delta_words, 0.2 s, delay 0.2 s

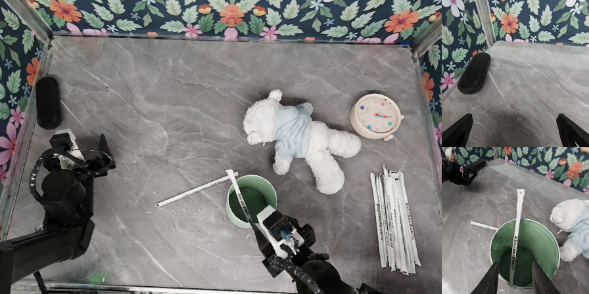R 75 576 40, -53 47 71, 79 -4 61, 37. L -345 672 230, -23 29 93, 97 6 22, 96. Camera 762, -1 95 31, 100 1 0

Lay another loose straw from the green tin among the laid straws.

R left 2 up 20 away 7 tipaway 3 cw 2 tipleft 4 open 1 L right 0
